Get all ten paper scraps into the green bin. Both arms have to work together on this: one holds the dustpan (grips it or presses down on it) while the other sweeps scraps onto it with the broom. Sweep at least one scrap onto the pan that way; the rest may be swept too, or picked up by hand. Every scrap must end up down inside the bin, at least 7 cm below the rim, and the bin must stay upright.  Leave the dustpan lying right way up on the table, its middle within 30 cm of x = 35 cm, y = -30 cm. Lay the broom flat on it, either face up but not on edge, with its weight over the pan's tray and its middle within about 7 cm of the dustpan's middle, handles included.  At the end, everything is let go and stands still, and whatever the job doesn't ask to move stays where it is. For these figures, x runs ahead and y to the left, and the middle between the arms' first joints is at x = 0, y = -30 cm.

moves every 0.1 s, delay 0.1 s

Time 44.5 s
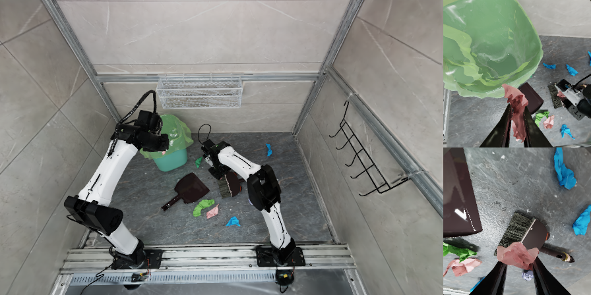C551 R498705371507598516569484571035 L434653379507584554599490503017

R483501492499473493500 L493501512500503503500
R484501491499473492500 L494499513500503503500
R485501490499473492500 L493500513500503503500
R484501489499473491500 L493500512499503503500
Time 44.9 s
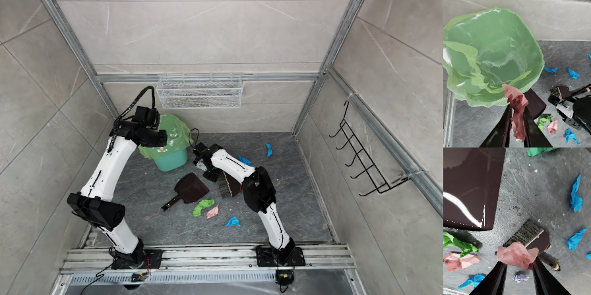C551 R491705368507598519546480586035 L432651384506582557600492500017

R484502489499473491500 L492502511499503503500
R484502490499473491500 L492503510498503503500
R485502490499473491500 L492505510498502503500
R485502490499473491500 L492505510498502503500
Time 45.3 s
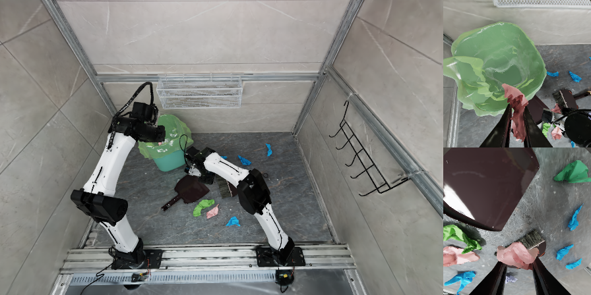C551 R483706365508597522516477596035 L429648389506580559600494498017

R486502490499473490500 L492506510498502503500
R486503490499473490500 L492506510497502503500
R486504490499473490500 L492507511497502503500
R486504490499473489500 L492509511497502502500
